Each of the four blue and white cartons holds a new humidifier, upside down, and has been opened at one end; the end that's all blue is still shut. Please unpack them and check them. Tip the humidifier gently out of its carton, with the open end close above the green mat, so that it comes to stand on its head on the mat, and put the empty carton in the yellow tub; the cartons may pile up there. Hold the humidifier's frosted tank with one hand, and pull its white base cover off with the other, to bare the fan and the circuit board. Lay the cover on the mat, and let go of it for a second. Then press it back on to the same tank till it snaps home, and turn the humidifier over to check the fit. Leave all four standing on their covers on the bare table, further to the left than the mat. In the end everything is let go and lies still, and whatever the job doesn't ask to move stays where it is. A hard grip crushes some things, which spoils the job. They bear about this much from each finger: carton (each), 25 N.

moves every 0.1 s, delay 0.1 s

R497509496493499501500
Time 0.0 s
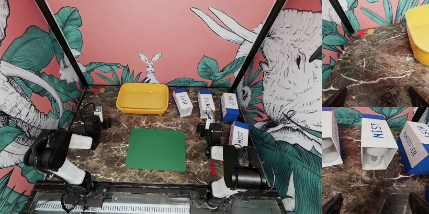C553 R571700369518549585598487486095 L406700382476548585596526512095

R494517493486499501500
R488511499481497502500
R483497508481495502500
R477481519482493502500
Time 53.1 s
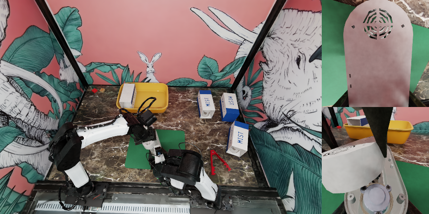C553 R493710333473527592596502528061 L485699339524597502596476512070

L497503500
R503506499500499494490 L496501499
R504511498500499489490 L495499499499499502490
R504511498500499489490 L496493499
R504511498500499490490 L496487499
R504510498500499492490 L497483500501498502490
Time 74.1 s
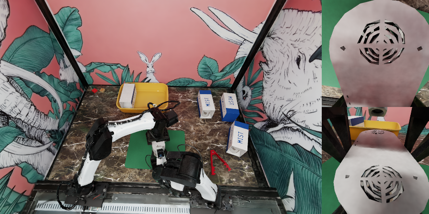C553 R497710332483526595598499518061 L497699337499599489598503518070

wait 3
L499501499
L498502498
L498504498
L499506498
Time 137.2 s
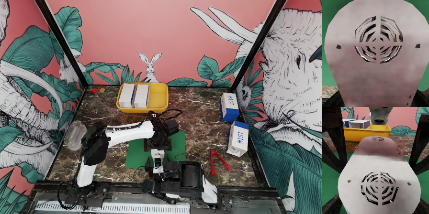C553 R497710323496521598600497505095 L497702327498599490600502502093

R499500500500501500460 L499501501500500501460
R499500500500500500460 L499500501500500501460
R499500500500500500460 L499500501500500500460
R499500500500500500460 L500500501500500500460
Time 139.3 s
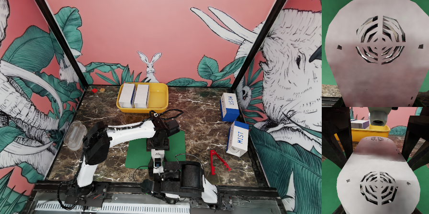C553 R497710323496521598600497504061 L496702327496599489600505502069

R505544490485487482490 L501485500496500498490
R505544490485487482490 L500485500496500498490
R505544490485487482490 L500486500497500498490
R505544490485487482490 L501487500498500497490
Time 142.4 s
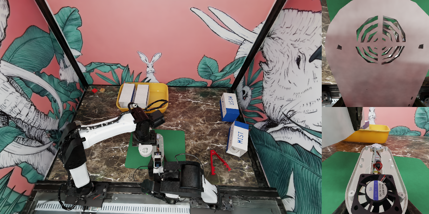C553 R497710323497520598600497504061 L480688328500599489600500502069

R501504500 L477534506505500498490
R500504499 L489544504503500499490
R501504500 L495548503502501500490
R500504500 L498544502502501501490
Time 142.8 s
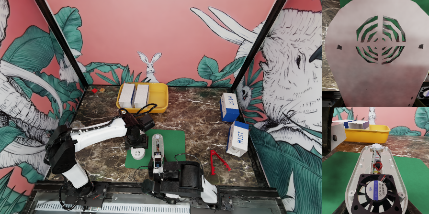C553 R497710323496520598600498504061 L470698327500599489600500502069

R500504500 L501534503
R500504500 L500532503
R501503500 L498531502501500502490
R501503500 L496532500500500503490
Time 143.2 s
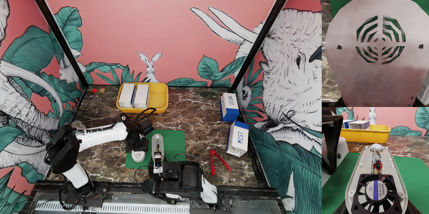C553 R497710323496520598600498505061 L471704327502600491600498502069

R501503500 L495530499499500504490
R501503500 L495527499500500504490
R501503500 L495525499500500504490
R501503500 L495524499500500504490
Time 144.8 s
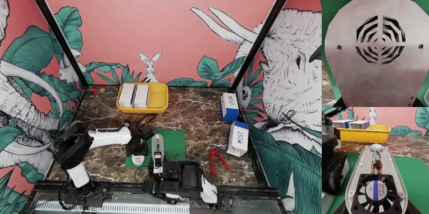C553 R497710323496520598600498505061 L469716325498599489600502502069

R501503500
R501503500
R501503500 L499500499500500500518
R501503500 L499500499500500500518
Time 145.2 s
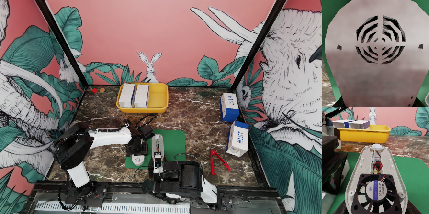C553 R497710323496520598600498505061 L469717326498599489600502502070

R501503500 L499500499500500500517
R501503500
R501503500
R501503500
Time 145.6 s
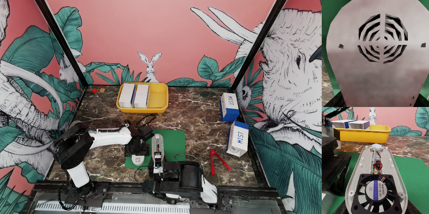C553 R497710323496520598600498505061 L468717325497599489600503502086

R501503500
R501503500
R501503500
R501503500
R501503500
R501503500
R501503500
R501503500
R501503500
R501503500
R501503500
R501503500
R501503500
R501503500
R501503500
R501503500
R501503500 L501499500500500500460
R501503500 L501499500500500500460
R501503500 L500500500500500500460
R501503500 L499500500500500501460
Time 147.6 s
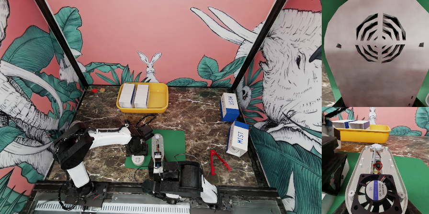C553 R497710323496520598600498505061 L469717326498599490600502502069

R501503500 L499500500500500501460
R501503500
R501503500
R501503500 L497500498499500502490
R501503500 L494500496498500503490
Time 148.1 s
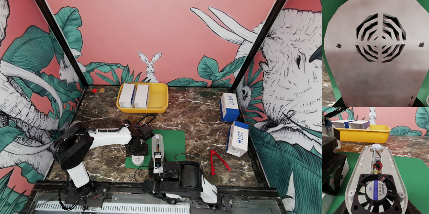C553 R497710323496520598600498505061 L468717325497599489600503502069

R501503500 L490491494497500504490
R501503500 L487483491495501506490
R501503500 L490462494496500505490
R501503500 L498443500498500502490
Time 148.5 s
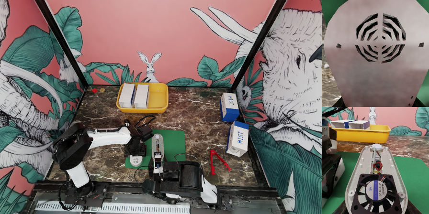C553 R497710323496520598600498505061 L465714323492599486600508502069

R501503500 L510433507501499498490
R501503500 L516433509502497497490
R501503500 L523456504
R501503500 L529476498498498502490
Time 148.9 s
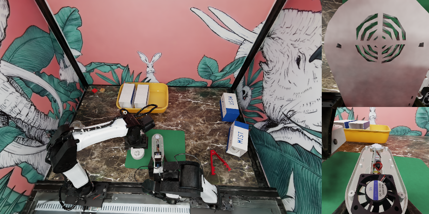C553 R497710323496520598600498505061 L471694328499600491600502503069

R501503500 L526495494497499504490
R501503500 L530505494496499505490
R501503500 L534505497498499503490
R501503500 L540503500
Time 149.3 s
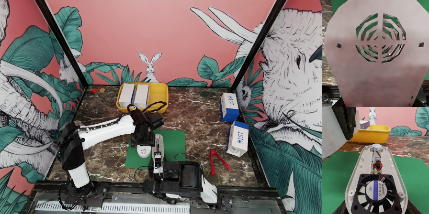C553 R497710323496520598600498505061 L481690328497599490600503503070

R501503500 L541505500500500500490
R501503500 L536508500
R501503500 L530509500499500500490
R501503500 L519508499
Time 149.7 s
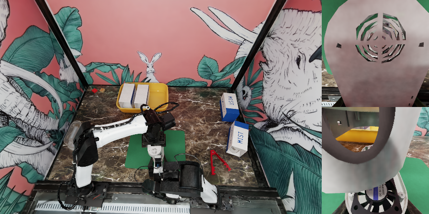C553 R497710323496520598600498505061 L493690328499600491600501502070

R501503500 L510512496
R501503500 L505516495
R501503500 L505519494
R501503500 L504518495
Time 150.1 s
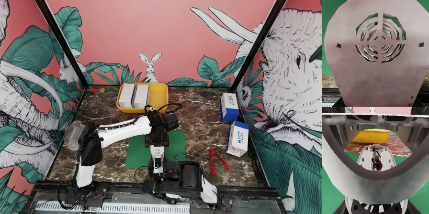C553 R497710323496520598600498505061 L496692327499600490600502502070

R501503500 L504517496
R501503500 L504516497
R501503500 L503518497
R501503500 L504517497499500501490
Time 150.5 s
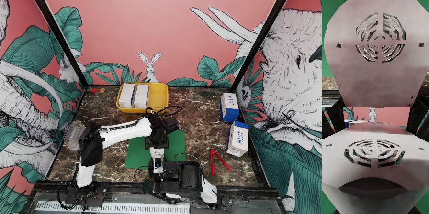C553 R497710323496520598600498505061 L496695327498599490600502502070

R501503500 L505516498
R501503500 L505514498
R501503500 L503514498
R501503500 L503513498
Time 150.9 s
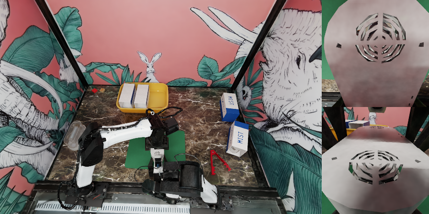C553 R497710323496520598600498505061 L496697326498600490600502502070

R501503500 L503511498
R501503500 L503511498
R501503500 L503511498
R501503500 L502510498
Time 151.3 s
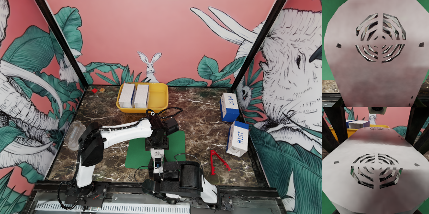C553 R497710323496520598600498505061 L496697326498600490600502502070

R501503500 L501507498
R501503500 L500503499
R501503500
R501503500
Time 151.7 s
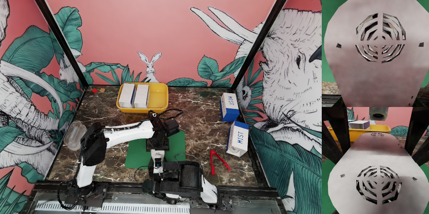C553 R497710323496520598600498505061 L497700326497599490600503502070

R501503500
R501503500 L500501501500499500490
R501503500 L500502503
R501503500 L500504503
R501503500 L499506502
R501503500 L497512501499499502490
R501503500 L495518499498499503490
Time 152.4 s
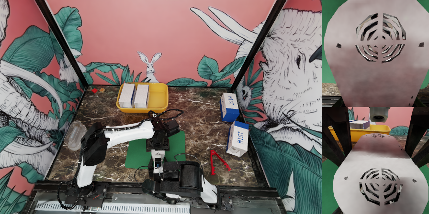C553 R497710323496520598600498505061 L497701327497600491600503502070

R501503500 L492523497496499505490
R501503500 L490527495495499507490
R501503500 L488528493494500509490
R501503500 L485533492494499510490
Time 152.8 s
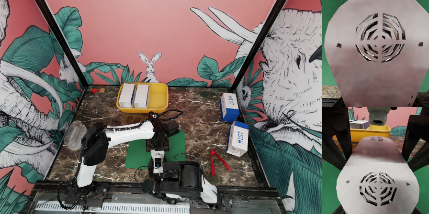C553 R497710323496520598600498505061 L496702327497600491600503502070

R501503500 L482537490493499512490
R501503500 L480542489492499513490
R501503500 L478545488491499514490
R501503500 L476548487491499515490
R501503500 L477547487491499515490
R501503500 L478546488491499515490
R501503500 L485534492493499511490
R501503500 L491521495496499506490
R501503500 L493515496497499504490
R501503500 L497507498498499502490
R501503500 L497508498
R501503500 L497508498
R501503500 L497508498498499502490
R501503500 L497508498498499502490
R501503500 L497508498498499502490
R501503500 L497508498498499502490
R501503500 L497508498498499502490
R501503500 L497508498498499502490
R501503500 L495505497498499502526
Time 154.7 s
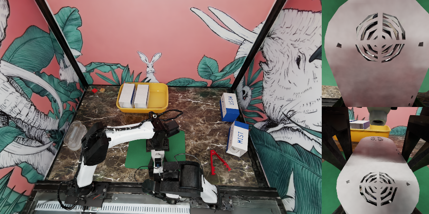C553 R497710323495520598600498505061 L496702327497599490600504502070

R501503500 L492502496497499503526
R503504499499500496490 L493491496497500502523
R504506499498500494490 L496479496497501501500
R503500499498500496490 L502465501498502495500
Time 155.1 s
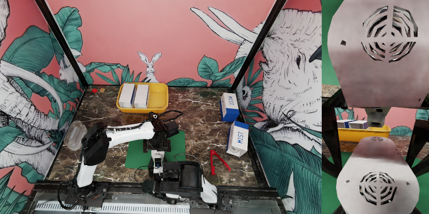C553 R497710323496520598600498505061 L495703326494599489600506503094

R502494499498500497490 L509453507500503488500
R501490499499500498490 L511450509501504484500
R498482500499500505490 L495451512501504481500
R495475501500500512490 L480453515501503478500
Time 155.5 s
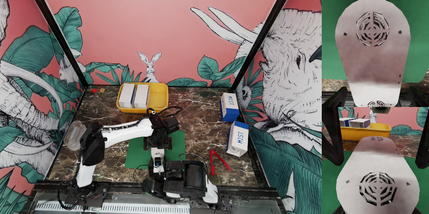C553 R497709323495523597600496506061 L497693327503599488600497500094

R494471501501500515490 L473461514500503479500
R493470504501501522490 L472466515501503477500
R494472506502503526490 L477469517501504474500
R496474506502504525490 L484474514501504477500
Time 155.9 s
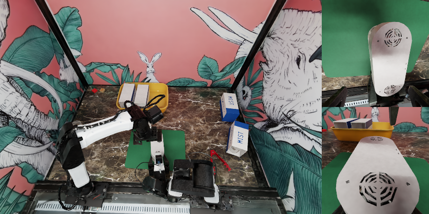C553 R496707324491526596600504508061 L486685331518598488598482503094

R494472507502504529490 L486472518503503474500
R493469508502504534490 L488471519504503471500
R492466509502505538490 L487473520504502469500
R492464510502505540490 L489472524505502468500
